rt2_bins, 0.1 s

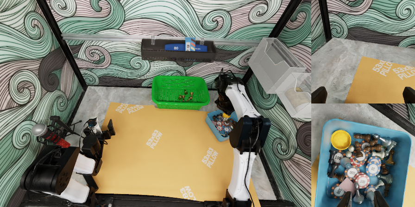R 450 -371 134, 4 -42 -91, -86 -48 18, 29. L 358 317 120, 98 14 -12, 15 -99 8, 94. Camera -58 18 814, 63 2 -78, 4 -100 1

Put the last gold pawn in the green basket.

0 122 122 122 128 134 119 176 128 128 128 128 128 128 0
